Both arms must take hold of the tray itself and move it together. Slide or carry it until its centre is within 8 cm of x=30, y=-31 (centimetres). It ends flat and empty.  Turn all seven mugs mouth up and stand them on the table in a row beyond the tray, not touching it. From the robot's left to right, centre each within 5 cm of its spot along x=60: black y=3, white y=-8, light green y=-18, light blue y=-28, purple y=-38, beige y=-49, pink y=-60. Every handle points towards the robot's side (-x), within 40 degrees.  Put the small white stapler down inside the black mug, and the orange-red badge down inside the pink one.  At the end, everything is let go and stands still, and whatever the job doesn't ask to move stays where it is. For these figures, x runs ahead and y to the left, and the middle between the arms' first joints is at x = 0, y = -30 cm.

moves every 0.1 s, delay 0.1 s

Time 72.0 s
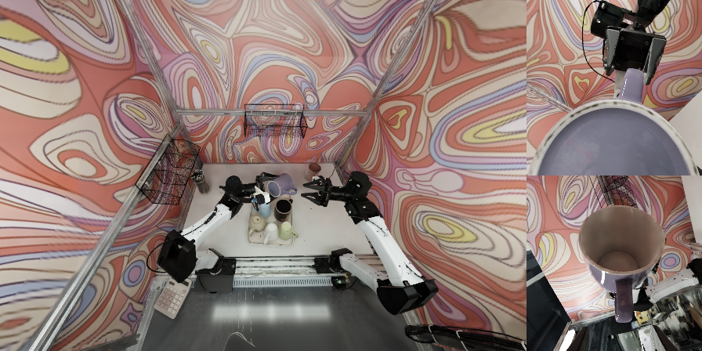C551 R543628328401505516499593463046 L523631336599484506517584448083

R500503501 L500501504
R500502501 L500502504
R500502501 L500503504
L500503503
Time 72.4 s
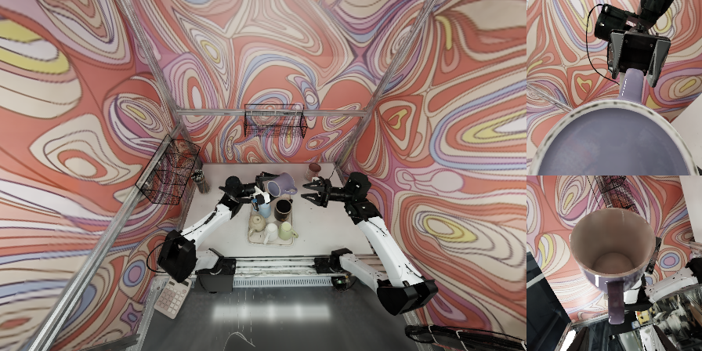C551 R543630328401505516499593462046 L523631336598483507518584449083

L500503503
L500502502
L500502502
L500502502
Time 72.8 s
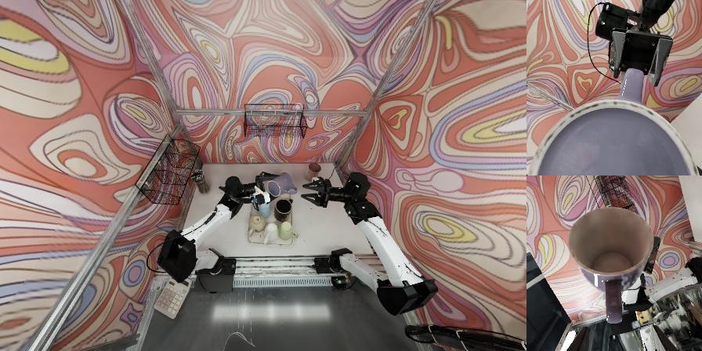C551 R543630328401505516499592462046 L523631336598483508518584449083

L500502502
R497498500502501500500 L501502501
R494497499503502500500 L501502501
R486496499504503500500 L501502501
R483495501504504500500 L500502501
R483494504505505500500
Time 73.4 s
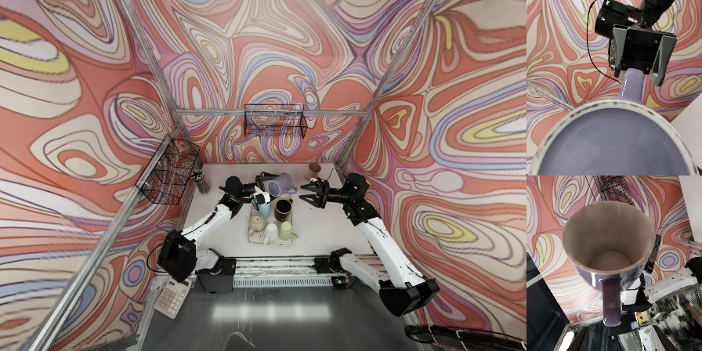C551 R540630327401506516500593463046 L523631336598484508518584449083

R490495507504506500500
R492495509504505501500
R493495510503504501500
R491495508503503501500
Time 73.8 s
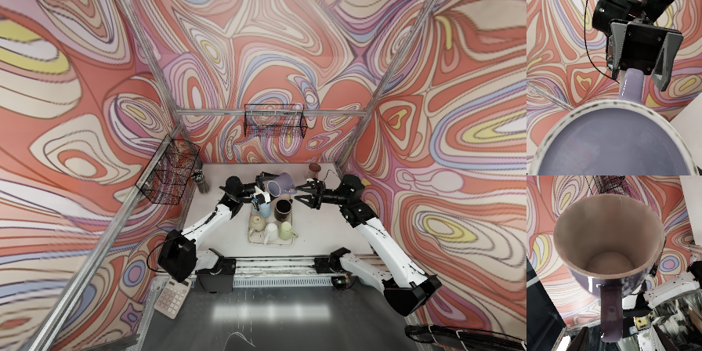C551 R536630326402507518500593464046 L523631336598484508518584448083

R491496508503503501500
R491495508503502501500
R493494508503502501500
R494494508503502501500
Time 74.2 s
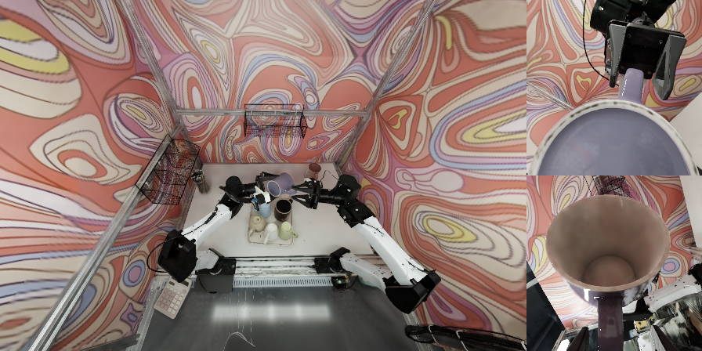C551 R533630327402507519500593464046 L523631336598484508518584448083

R496492506504502502500
R498490504504501502500
R499490504504501502500
R499491503504501502500
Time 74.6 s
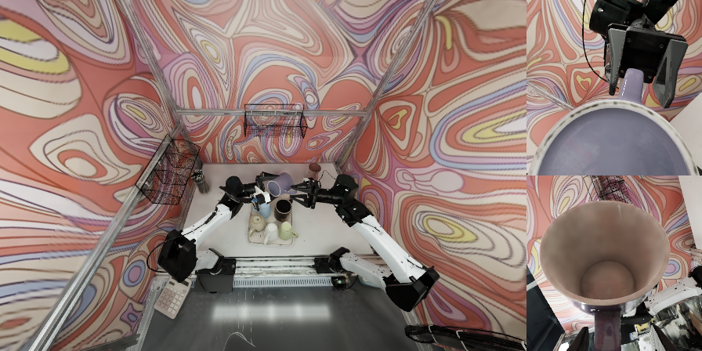C551 R532631328402508520500593464046 L523631336598484508518584448083

R499491503504501502500
R499491503504501502500
R500493503503500502500
R500494502
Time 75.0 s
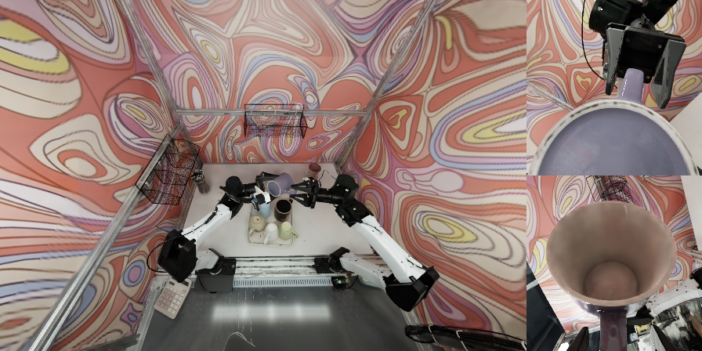C551 R532630328402506520499594465046 L523631336598484508518584448083

R500495501
R501496500501500500460
R501497500501500500460
R501497500501500500475
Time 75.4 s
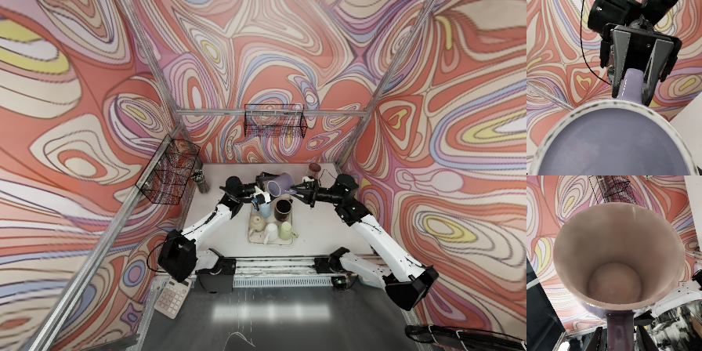C551 R531630329402505521498594466026 L523631336598484508518584448083

R500497499502500500488
R500497499502500500488
R500497499502500500488
R501497500
R501498500
R500498499
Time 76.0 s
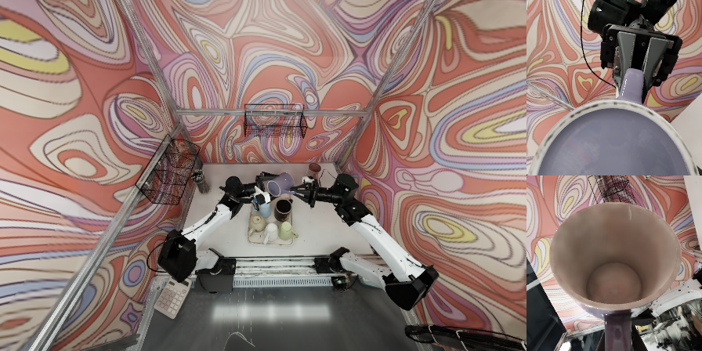C551 R531629329402506520498594465013 L523631336598483508518584450083

R500498499
R500498499
R501498500
R500498499
R500498499
R500498499
R501498500
R501498500
R500498499
R500498499
L501501500498501501514
L500501500498501501510
L499501500498501501509
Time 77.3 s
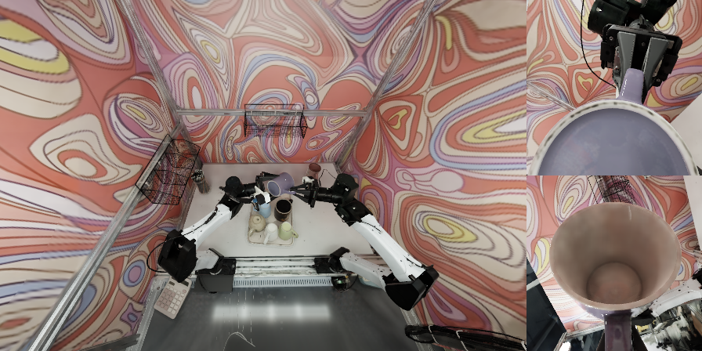C551 R531629329402506520499594466013 L523631336598484508518584448087

L496500499
R500498500497500501490 L483501497504500500500
R500498500497500501490 L470503497505500500500
R500500502498501500490 L459507496505499500500
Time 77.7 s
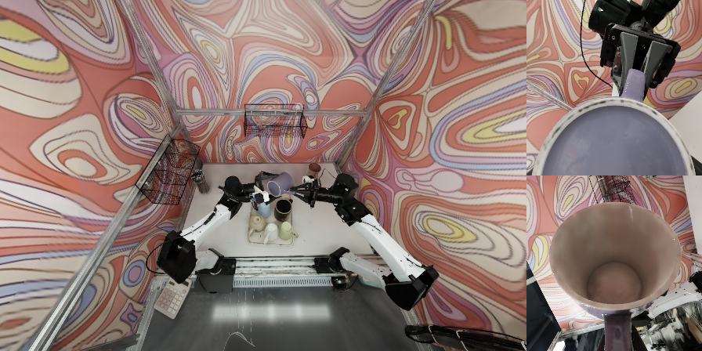C551 R531630329402506520499595469013 L520632336598485508517581445092

R500503505499501498490 L457508493505501500500
R501505506 L464508491505502500500
R501516516503502491490 L469509490503501502460
R502527527505504486490 L473512489500499503460
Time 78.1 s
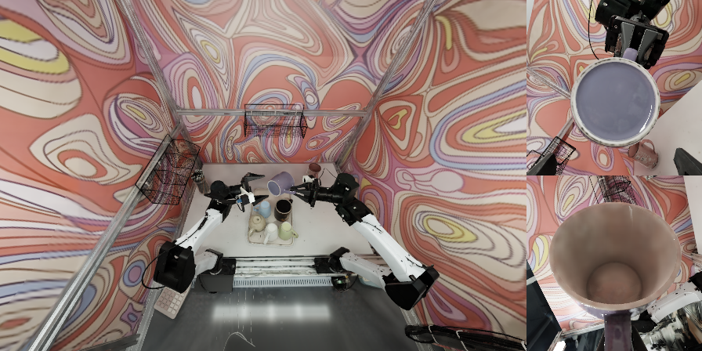C551 R531629329402507521500595469013 L507634336598485511519581445082

R502536535507505481490 L481515489497496504473
R503542537508505478490 L489519491494494505493
R504537528507503481490 L496520497492494506500
R505536527508503481490 L497526502490491507500
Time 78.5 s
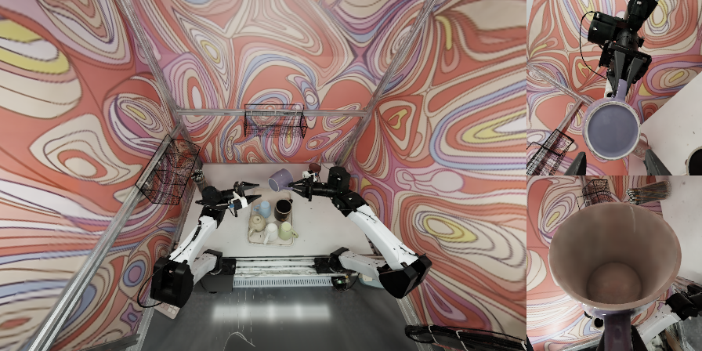C551 R532637340406521527514596475013 L500635331598487513518580443047

R505536527510503481490 L496531506487488508500
R504530524508502483490 L497529507488488507500
R504533527508502482490 L496532507487487509500
R505534529509503481490 L496536506485486510500
